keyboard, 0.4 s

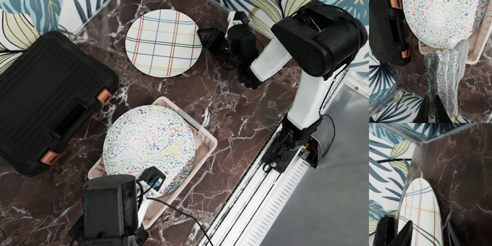R 59 718 490, -57 38 72, 56 83 0, 44. L -141 490 -31, -34 90 26, 71 43 -56, 10. Camera 755, 0 96 27, 100 1 0

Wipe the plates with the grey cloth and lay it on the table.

R> d19 r29 w3 l1 L> x10
